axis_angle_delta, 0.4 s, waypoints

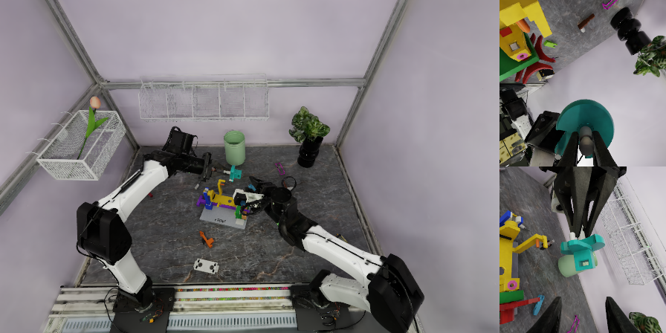R 314 -66 251, 82 55 -17, 42 -36 84, 45. L 364 24 260, 7 -89 -45, 83 -19 52, 11. Camera -117 -55 878, 63 -1 -77, -2 -100 0

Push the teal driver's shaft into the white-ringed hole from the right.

right position: 0.5 1.2 1.3; rotation: -0.39 -0.89 0.22 9.9; gripper: 4.5
left position: -0.2 0.1 0.8; rotation: -0.55 -0.80 -0.24 2.0; gripper: 0.0
